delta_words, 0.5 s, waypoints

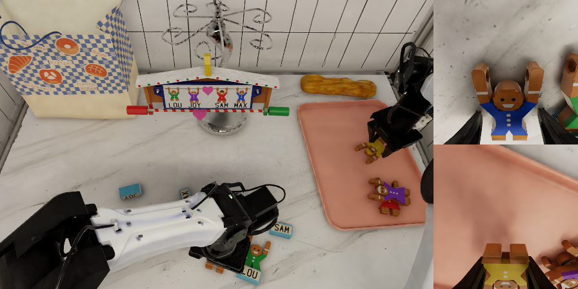R 418 664 441, -1 100 -1, 40 0 -92, 44. L 11 699 179, -1 100 0, 94 1 -34, 62. Camera 714, 1 83 56, 100 -1 0

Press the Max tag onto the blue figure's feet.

R left 5 down 6 near 8 cw 25 close 44 L near 1 tipaway 0 close 1
